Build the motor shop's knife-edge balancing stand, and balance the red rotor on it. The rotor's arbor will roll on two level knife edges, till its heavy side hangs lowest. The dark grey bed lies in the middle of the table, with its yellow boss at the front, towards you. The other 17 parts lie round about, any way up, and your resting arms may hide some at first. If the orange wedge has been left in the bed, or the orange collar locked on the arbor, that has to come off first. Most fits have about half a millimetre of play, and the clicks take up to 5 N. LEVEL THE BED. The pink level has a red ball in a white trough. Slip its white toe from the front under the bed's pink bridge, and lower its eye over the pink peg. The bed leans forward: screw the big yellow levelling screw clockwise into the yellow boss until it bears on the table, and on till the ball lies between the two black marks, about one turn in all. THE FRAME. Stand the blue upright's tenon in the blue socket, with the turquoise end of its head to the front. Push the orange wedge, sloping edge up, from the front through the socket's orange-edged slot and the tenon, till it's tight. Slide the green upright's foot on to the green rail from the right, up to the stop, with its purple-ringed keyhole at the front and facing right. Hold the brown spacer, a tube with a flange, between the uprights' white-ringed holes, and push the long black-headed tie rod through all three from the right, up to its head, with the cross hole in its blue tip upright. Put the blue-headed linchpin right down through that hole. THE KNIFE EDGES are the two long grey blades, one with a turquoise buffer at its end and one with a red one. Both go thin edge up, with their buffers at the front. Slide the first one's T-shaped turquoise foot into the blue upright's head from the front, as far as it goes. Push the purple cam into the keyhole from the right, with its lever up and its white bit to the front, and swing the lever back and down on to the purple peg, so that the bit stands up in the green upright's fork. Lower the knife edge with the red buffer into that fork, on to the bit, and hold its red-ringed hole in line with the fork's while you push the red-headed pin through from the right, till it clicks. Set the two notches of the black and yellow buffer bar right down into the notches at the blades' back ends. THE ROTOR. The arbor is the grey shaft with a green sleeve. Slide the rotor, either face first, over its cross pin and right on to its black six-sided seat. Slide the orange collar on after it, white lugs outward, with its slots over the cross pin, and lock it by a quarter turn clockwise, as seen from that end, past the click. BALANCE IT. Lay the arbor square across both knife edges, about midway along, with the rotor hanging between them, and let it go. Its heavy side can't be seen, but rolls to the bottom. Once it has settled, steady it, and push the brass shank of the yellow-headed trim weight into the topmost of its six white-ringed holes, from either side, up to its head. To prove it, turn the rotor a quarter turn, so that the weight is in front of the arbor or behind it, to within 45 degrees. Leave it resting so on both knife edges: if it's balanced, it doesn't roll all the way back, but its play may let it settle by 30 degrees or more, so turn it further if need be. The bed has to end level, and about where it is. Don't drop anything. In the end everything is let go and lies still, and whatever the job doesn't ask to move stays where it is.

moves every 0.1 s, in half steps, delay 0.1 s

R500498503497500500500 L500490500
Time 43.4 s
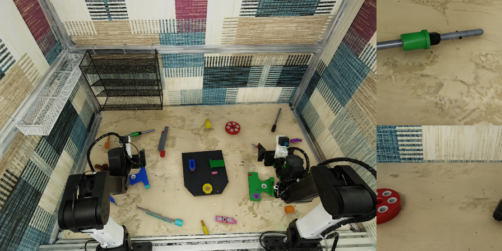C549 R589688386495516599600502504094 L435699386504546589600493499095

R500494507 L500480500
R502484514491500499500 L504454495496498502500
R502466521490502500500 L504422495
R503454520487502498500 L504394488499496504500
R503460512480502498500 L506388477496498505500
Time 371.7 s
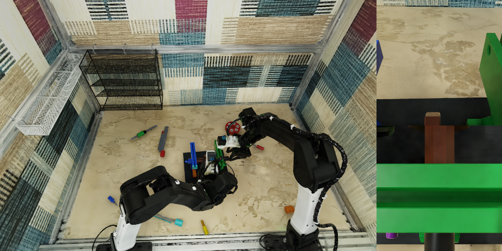C549 R544697377452588496493501600039 L519691368495527596600500505033

R513366492506504502500 L437430526484502516500
R492374484510508503500 L417446546476504520500
R452406458510508503500 L393466556469506522500
R415432444512508504500 L386482549464510523500
R389454422513506507500 L383490529463514520500
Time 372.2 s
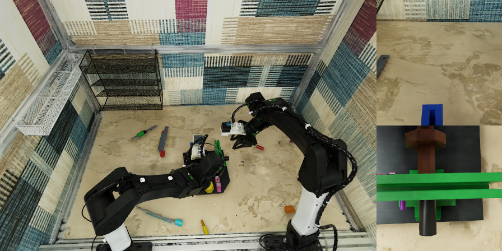C549 R543677377452587502495495600039 L503675375492535594600502507033

R383468416512508511500 L381496515462516519500
R390470416513510517500 L379500497462518515500
R394464418515512521500 L380500485463518513500
R398460412514512525500 L383502465465520507500
R402456407512510528500 L386504453466520505500
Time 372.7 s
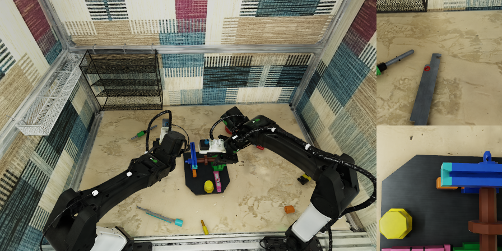C549 R520675355448586503492491599039 L474667379492549587600506506033

R412454400508510533500 L392504434470520501500
R420454395506508536500 L399504425474520498500
R434458393503506534500 L414504418480516498500
R443456397500504534500 L426502415484514496500
R456460414499504532500 L447504423488512496500
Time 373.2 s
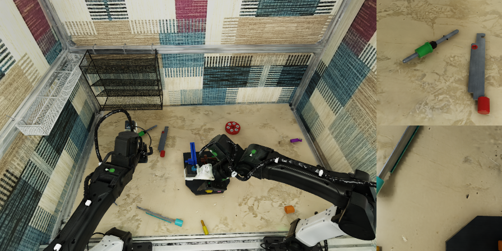C549 R506673330439579502490489599039 L447660366494556583600504505033

R467464427499502529500 L459506431491510496500
R475466450500502524500 L476510451492510497500
R480466463501502523500 L487510466494508498500
R482466480502504521500 L499512484494508498500
R485468489503504520500 L505510494496508499500
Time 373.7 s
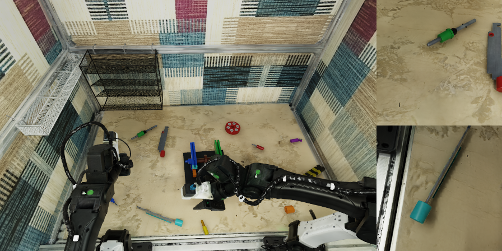C549 R502673315433574498488491599039 L437658354494556583600501507033

R485468497503504517500 L504510501496506499500
R487468501504504515500 L505508504497506500500
R487468501504502515500 L505506506497506500500
R487470501504502515500 L504506508
R487468501504502515500 L504504508
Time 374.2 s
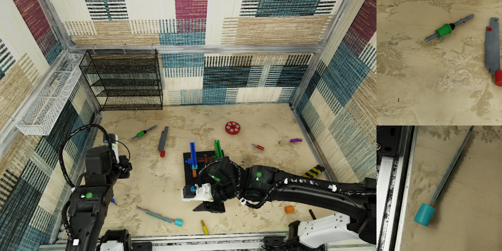C549 R502672314432573499489491599039 L437659352495557582600501505033

R490472500505500514500 L503504510
R493482500503500510500 L504502508
R496492502 L503498507
L501498506
L499496504
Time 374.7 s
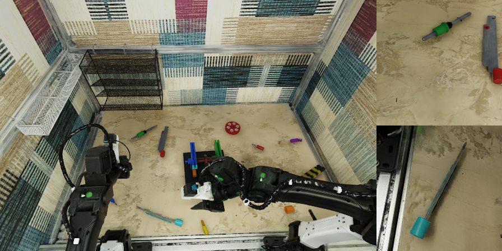C549 R501668314427568500490489599039 L438659352497558582600501503033

L499494504
L500492503
L500494503
L500494503
R500504500 L500492503
L500494503
L499494502
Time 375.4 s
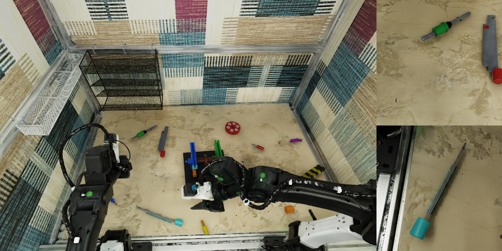C549 R501668315427568500490489599039 L438659353497558582600501503033

L499496502
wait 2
R492500501496504495500
R486496502496508492500
R464506506489520485500
R447508509487532481500
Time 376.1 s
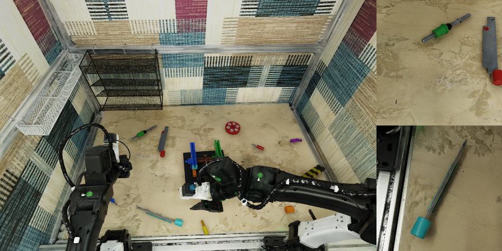C549 R499669315429570500491491599039 L438659353497557582600501503033

R433542514485544477500
R432574515483552473500
R436602513485556472500
R436608510490558476500
R442594505496550485500
